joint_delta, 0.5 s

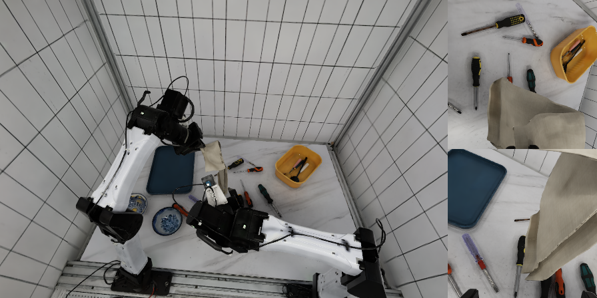R joints 77 95 87 -48 51 30, 217 52 270, 85 18 -50, 35 -90 27, 70. L joints -19 102 128 -83 17 -48, 361 128 343, 38 -46 -80, 28 -77 57, 9. Camera -107 21 857, 67 4 -74, 8 -100 2

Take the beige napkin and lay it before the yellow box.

R503512513518519496499 L500506499498500501491
